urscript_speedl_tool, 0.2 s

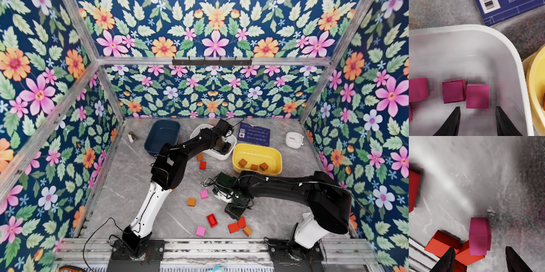R 137 831 294, 2 100 -1, 58 0 82, 59. L 102 820 623, 31 86 41, 80 0 -61, 45. Camera 875, 0 76 65, 100 0 0

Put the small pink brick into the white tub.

speedl(in_tool([0.000, -0.001, 0.050, 0.00, 0.00, 0.00]), a=5) # right
rq_move(96) # right
speedl(in_tool([0.058, -0.003, -0.102, 0.01, 0.01, -0.04]), a=5) # left
rq_move(133) # left
